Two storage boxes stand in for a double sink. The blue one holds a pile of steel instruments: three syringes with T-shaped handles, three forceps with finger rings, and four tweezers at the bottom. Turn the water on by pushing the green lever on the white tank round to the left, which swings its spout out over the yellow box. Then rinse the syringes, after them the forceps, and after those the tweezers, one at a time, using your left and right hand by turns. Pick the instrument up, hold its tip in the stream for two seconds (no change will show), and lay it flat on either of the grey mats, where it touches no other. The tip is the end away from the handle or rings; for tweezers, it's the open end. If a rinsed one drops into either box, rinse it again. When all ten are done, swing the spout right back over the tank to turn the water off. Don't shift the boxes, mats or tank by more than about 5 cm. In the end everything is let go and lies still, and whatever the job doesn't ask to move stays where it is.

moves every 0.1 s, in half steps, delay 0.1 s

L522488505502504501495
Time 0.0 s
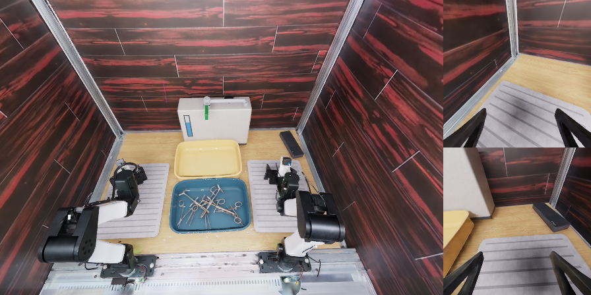C551 R567695380501525597600507497095 L387690372455532584589505545095

L545478510503508499495
L567466517504510500491
L571448521507510499493
L568436524512508498491
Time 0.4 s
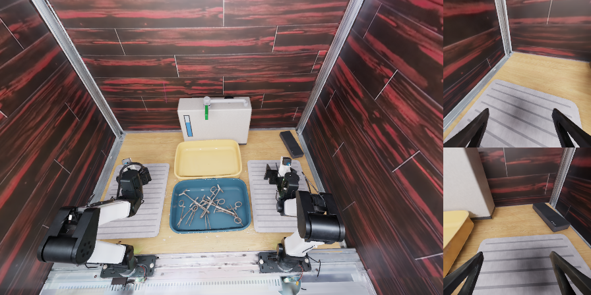C551 R567695380501525597600507497095 L394691373460534585591506540087

L565434521512506498494
L566440519509506499491
L566442519509506499494
L566440519509506499491
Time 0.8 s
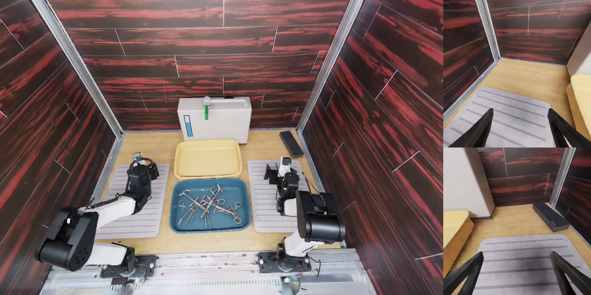C551 R567695379501525597600507497095 L407684377468531590595505532076

L566440519510504498494
L568444520510506498491
L568446520507506499494
L568454520504506500491
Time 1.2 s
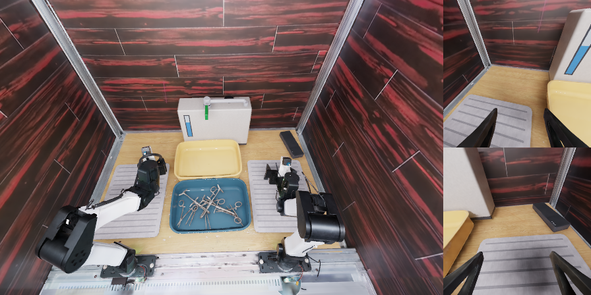C551 R567695379501525597600507497095 L421675380476526593597503524063

L569458521504506500494
L569458521504506500491
L569458521504506500494
L569456522504508500491
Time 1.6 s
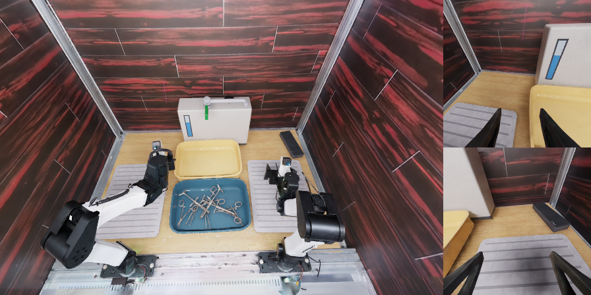C551 R567695379501525597600507497095 L433668383482524595598502518052

L571454521504508500494
L571456521504508500491
L574456520504508500493
L574458520504508502491
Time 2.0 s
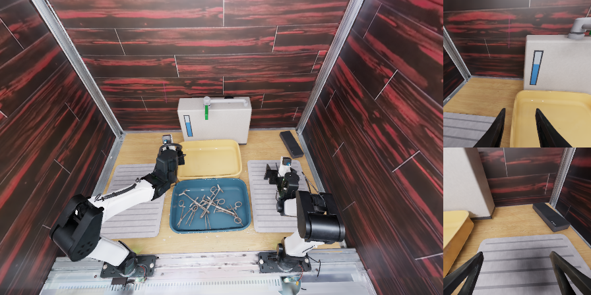C551 R567695379501525597600507497095 L444663386488522597599501512042

L574458520504510502494
L574456520504510502491
L574456520504510502494
L576458521504510502491
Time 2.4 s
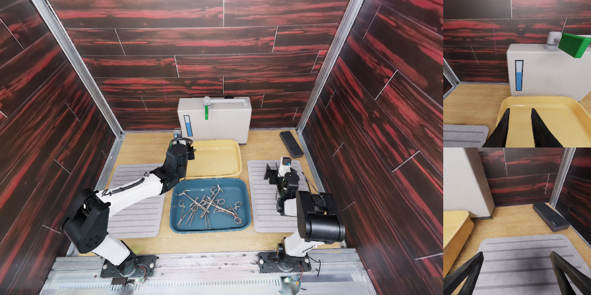C551 R567695379501525597600507497095 L458656390496519598600500504029

L577460519503512503494
L577460519503512503491
L578460520503512503494
L583460520505514504491
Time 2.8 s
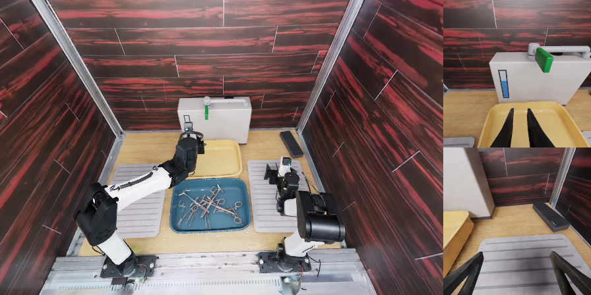C551 R567695379501525597600507497095 L470649393502516599600499498018

L582462517503514503494
L558476511502510505500
L550478510500510504500
L545482510500510504500
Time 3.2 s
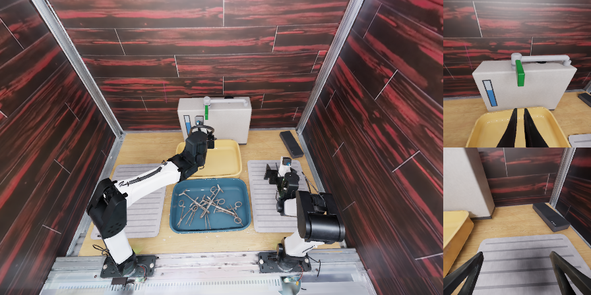C551 R567695379501525597600507497095 L481644396507514599600500493011

L549478512501510503500
L546482509501508503500
L540486504501508503489
L533490503501506503489
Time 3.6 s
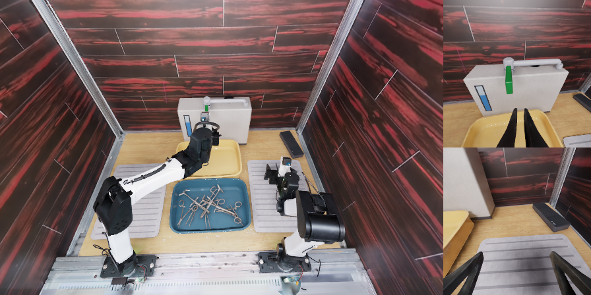C551 R567695379501525597600507497095 L486641398510513599599500490006

L531490504501506503500
L530488506501506503500
L528488505501506503500
L529488503501506503500
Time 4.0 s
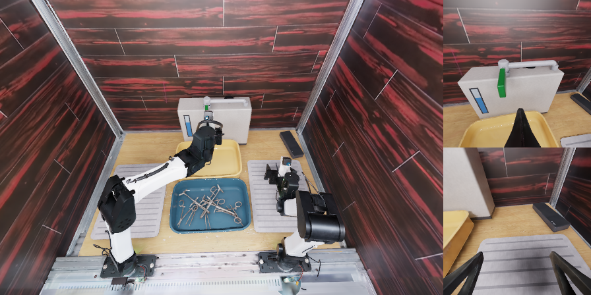C551 R567695379501525597600507497095 L489640398512513598599501488000

L525490502
L522494500
L517496501
L514496502
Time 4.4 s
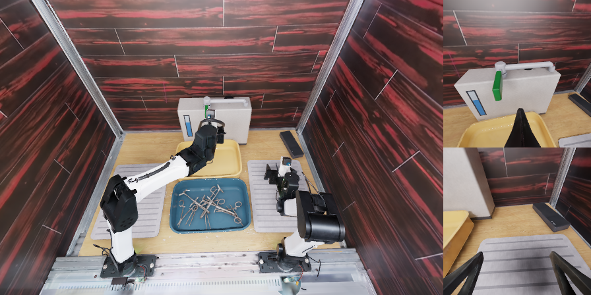C551 R567695379501525597600507497095 L491639399513513598599501487000

L513496501
L511496500
L507498499
hold
